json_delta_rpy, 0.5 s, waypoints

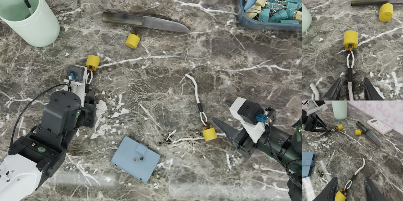R 296 -165 153, 55 68 -48, 78 -63 0, 44. L 364 153 41, 68 -16 -72, -22 -97 0, 36. Camera 225 4 768, 16 -2 -99, -1 -100 2

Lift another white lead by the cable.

{"right": {"position": {"x": -0.1, "y": 0.0, "z": -0.2}, "rotation": {"roll": -0.1, "pitch": 0.1, "yaw": -0.1}}, "left": {"position": {"x": 12.7, "y": 0.1, "z": -23.0}, "rotation": {"roll": -0.1, "pitch": -0.1, "yaw": 0.0}, "grip": 0.38}}
